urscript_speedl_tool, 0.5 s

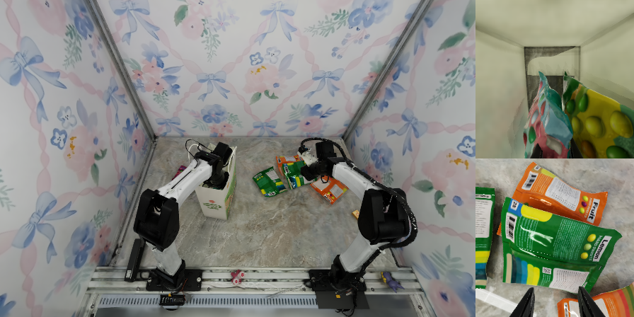R 332 787 552, -13 86 49, 88 -13 46, 43. L -70 763 462, 7 97 23, 98 -2 -21, 21. Camera 887, 1 78 62, 100 -1 0

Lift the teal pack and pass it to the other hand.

speedl(in_tool([0.000, 0.000, 0.000, 0.00, 0.00, 0.00]), a=5) # right
rq_move(134) # right
speedl(in_tool([0.001, 0.001, -0.002, 0.00, 0.01, 0.00]), a=5) # left
rq_move(205) # left
